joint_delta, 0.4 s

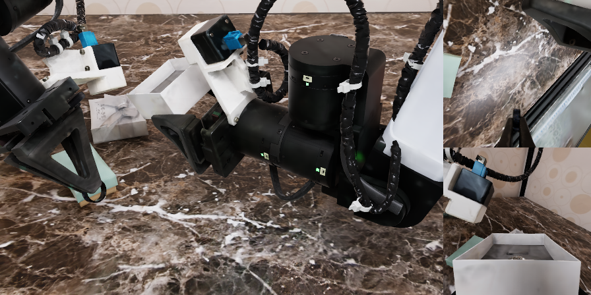R joints 54 109 29 74 3 -12, 269 51 111, 62 78 -11, 78 -59 20, 70. L joints -24 76 47 -57 32 6, 164 141 95, -15 -51 -85, -46 -73 51, 7. Camera -146 9 397, 76 0 -65, 0 -100 -1

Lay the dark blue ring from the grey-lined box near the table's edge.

R500500500499500500496 L488466303759512401493
